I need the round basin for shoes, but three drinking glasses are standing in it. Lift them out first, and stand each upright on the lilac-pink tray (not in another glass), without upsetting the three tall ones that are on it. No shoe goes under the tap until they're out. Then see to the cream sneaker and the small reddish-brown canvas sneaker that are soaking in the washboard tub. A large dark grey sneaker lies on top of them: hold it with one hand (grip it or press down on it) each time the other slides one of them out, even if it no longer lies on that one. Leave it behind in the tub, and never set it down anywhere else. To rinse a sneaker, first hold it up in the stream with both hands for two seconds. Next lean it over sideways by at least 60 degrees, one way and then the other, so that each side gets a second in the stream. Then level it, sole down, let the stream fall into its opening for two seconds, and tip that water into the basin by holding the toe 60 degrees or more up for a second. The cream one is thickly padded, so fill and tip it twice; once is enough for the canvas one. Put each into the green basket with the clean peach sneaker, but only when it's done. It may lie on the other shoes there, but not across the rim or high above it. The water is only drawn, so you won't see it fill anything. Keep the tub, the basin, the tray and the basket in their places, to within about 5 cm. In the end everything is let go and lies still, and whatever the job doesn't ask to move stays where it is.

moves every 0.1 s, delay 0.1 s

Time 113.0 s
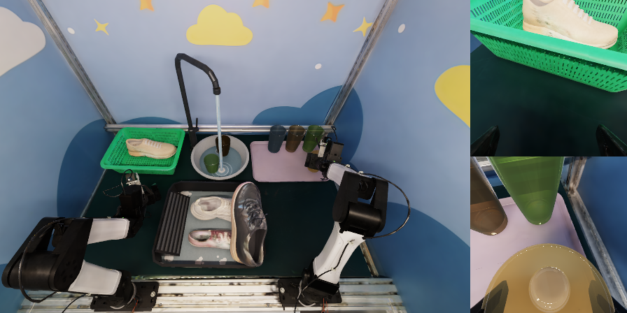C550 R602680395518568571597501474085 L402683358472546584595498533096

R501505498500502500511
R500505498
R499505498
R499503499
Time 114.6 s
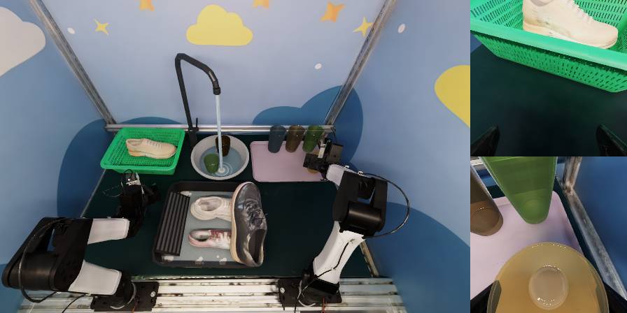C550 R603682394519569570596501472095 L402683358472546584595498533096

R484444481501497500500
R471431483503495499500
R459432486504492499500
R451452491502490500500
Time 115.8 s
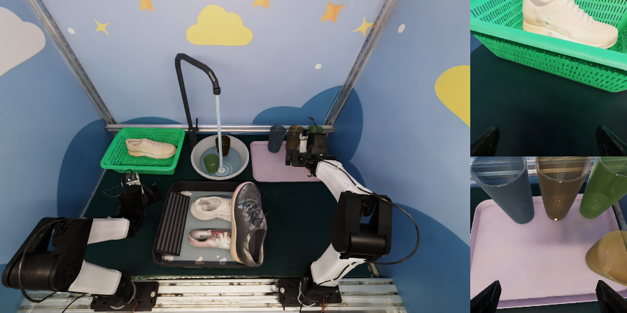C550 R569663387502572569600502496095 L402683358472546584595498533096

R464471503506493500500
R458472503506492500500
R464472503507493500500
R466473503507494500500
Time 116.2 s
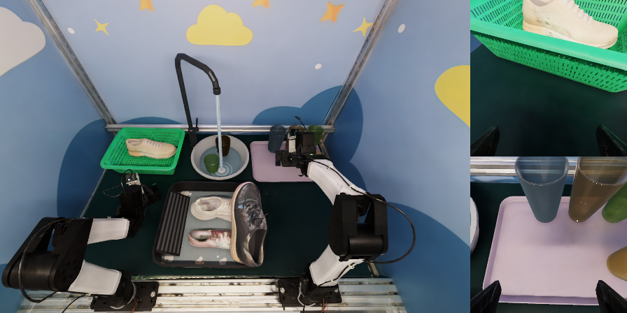C550 R557663387495572569600502505095 L402683358472546584595498533096

R466474503507494500500
R459474504507493500500
R464474505507493501500
R464475506507493501500
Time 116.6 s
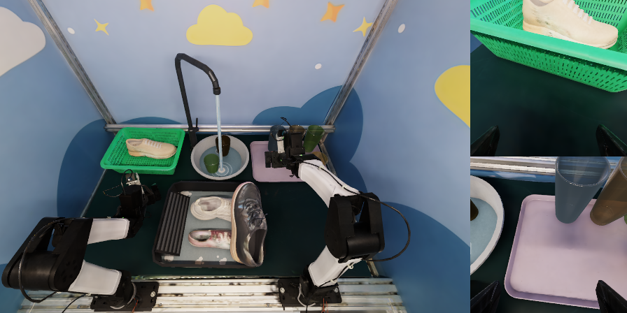C550 R545662386490572569599501513095 L402683358472546584595498533096

R464479506506493501500
R458482506505492501500
R463485506505493501500
R464488506504494501500
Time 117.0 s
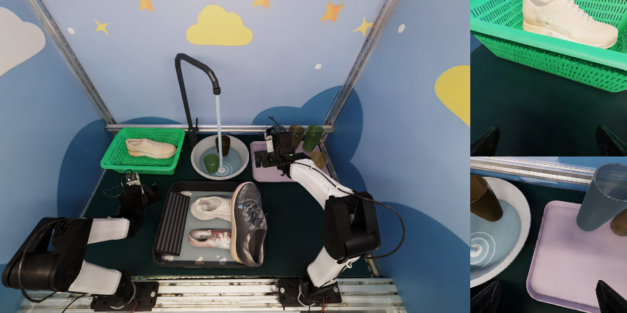C550 R533661386483570569598501522095 L402683358472546584595498533096

R464489506504494501500
R457487508504493501500
R463486507504493501500
R463488506504493502500
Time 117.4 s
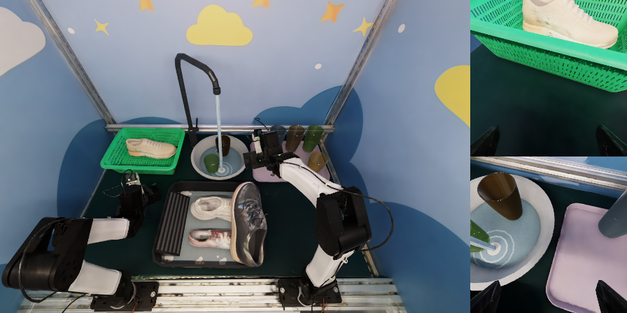C550 R520662386478571567595501530095 L402683358472546584595498533096

R463491505504493502500
R457494506504492502500
R462492506504493502500
R461492506505492502500
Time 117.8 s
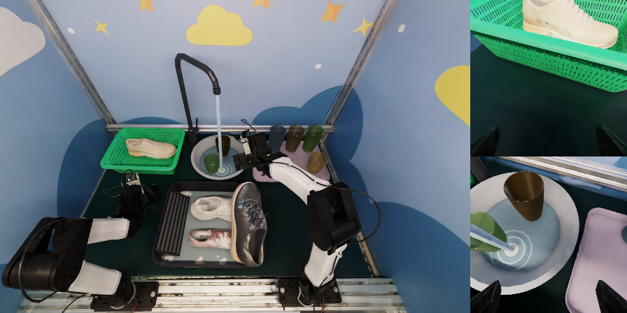C550 R511664386474572565593501536095 L402683358472546584595498533096

R461491508505492503500
R455493508506491503500
R461492507505492503500
R462494506505492502500
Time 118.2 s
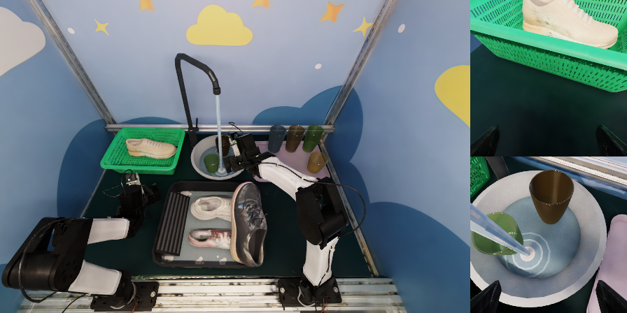C550 R499668386469572562590501544095 L402683358472546584595498533096

R465492507505493503500
R465492508506492503500
R466492506505492503500
R470491506505493503500
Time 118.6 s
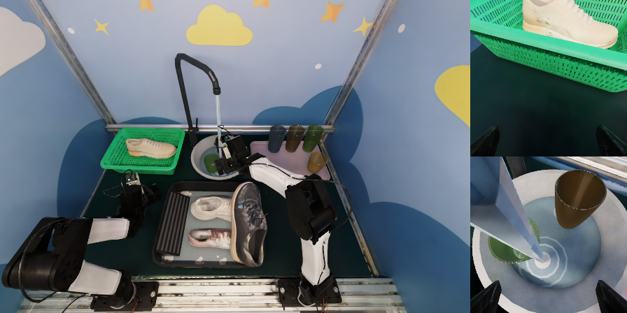C550 R490671386465572560587501549095 L402683358472546584595498533096

R476488506505494503500
R480487506505495503500
R481487506505495503500
R481487506505495503500
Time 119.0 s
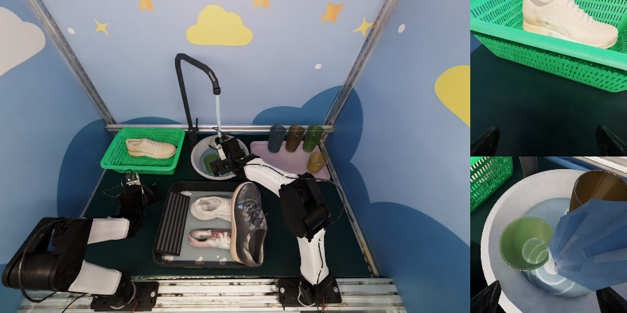C550 R486673386463572559586501551095 L402683358472546584595498533096

R480488505505495503500
R481488504505495503500
R481487505505495503500
R484486505505496503500
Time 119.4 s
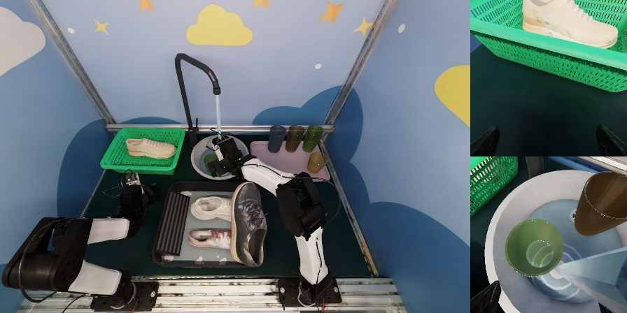C550 R483674386462572558585502553095 L402683358472546584595498533096

R486485506505496503500
R488485505505497503500
R489485505505497503500
R489485505505497503500
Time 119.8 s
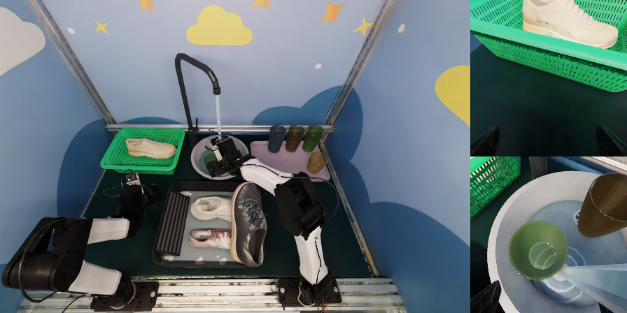C550 R483674386461571559584502554095 L402683358472546584595498533096

R489485505504497502500
R491487504504497502500
R494491502503498501500
R498498500
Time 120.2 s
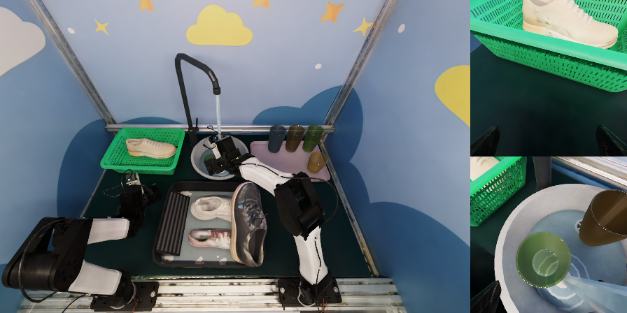C550 R480670388458568560583501556095 L402683358472546584595498533096

hold
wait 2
R499504502
R497509504
R492518510
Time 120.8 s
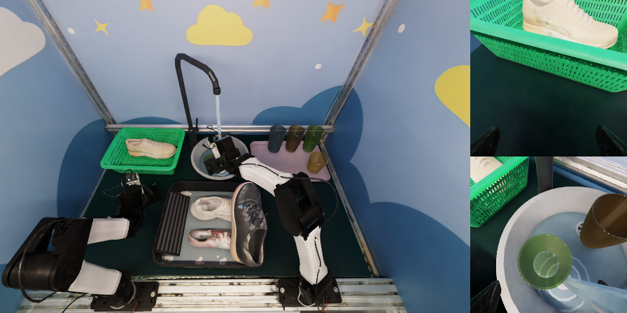C550 R479670388458568560583501556095 L402683358472546584595498533096

R488527514
R485531518
R485531518
R487521516
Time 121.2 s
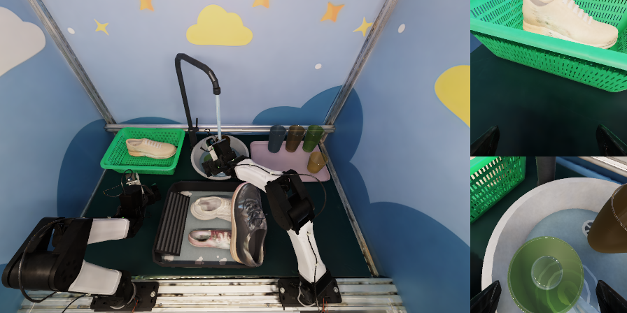C550 R475681392459569559582501557095 L402683358472546584595498533096

R490513513
R494503509501501502495
R497499506501501502495
R499500503500501501492
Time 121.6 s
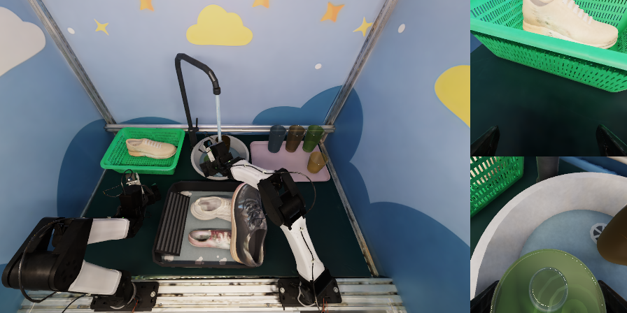C550 R473684395458568560582501557091 L402683358472546584595498533096

R500501502500501501492
R500501502500501500492
R500501502500501500492
R500501501500501500492
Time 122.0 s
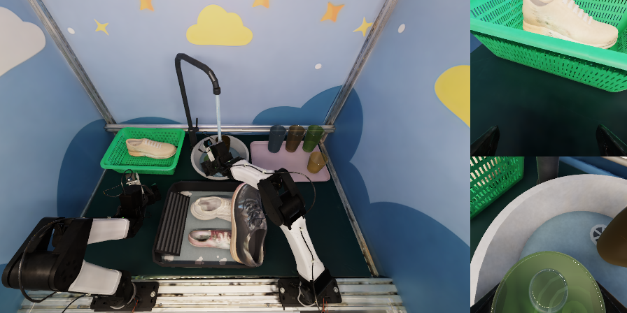C550 R473684395458568560582501557080 L402683358472546584595498533096

R500501501500501500492
R501501500500501500492
R501501500500501500492
R500501500500501500492
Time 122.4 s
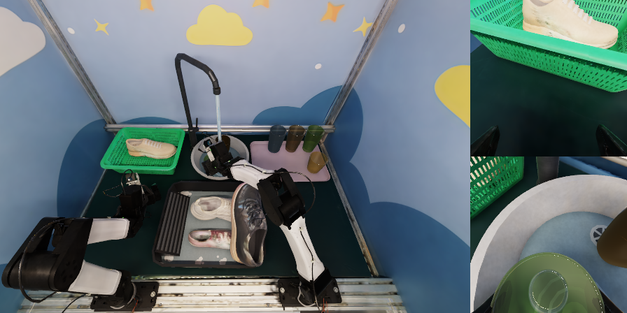C550 R473684395458568560582501557072 L402683358472546584595498533096

R500501500500501500495
R500501500499500500495
R500494499500500500506
R500488499
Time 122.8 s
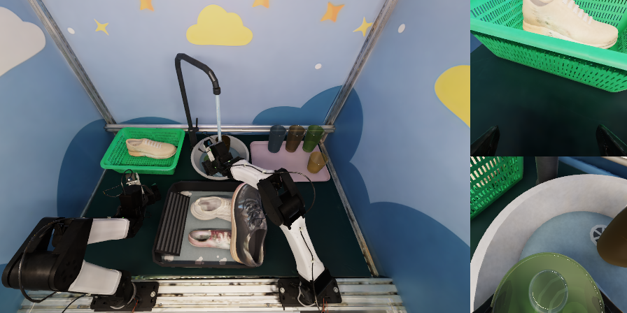C550 R473684395458568560582501557072 L402683358472546584595498533096

R502472497
R503456495
R504442495
R505429494
R505429494
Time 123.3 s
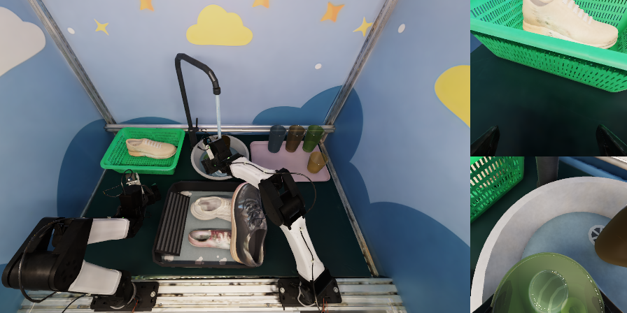C550 R473678395459570558582501557072 L402683358472546584595498533096

R505436493502500502500
R505456492
R506473492
R506481492
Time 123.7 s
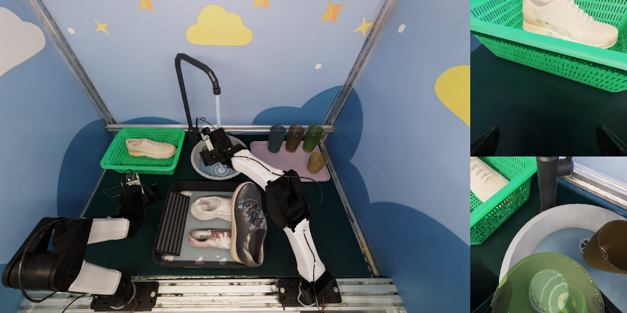C550 R473668395458569559583501556072 L402683358472546584595498533096

R505479494
R504478495
R504477496
R503477497503500502500
